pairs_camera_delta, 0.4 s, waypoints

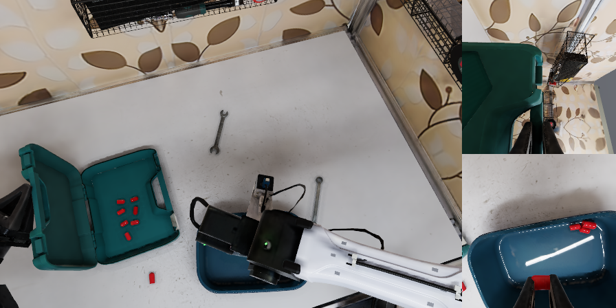R 41 163 636, -4 15 99, 98 18 1, 15. L -370 71 569, 43 -85 29, -7 -35 -94, 14. Camera 768, 0 -37 -93

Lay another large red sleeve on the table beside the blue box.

R: position x=-150 y=+51 z=-8 rotation rx=-7.2 ry=-12.3 rz=-17.0 grip=-15 | L: position x=+0 y=+0 z=+0 rotation rx=+0.1 ry=-0.1 rz=+0.1 grip=-14
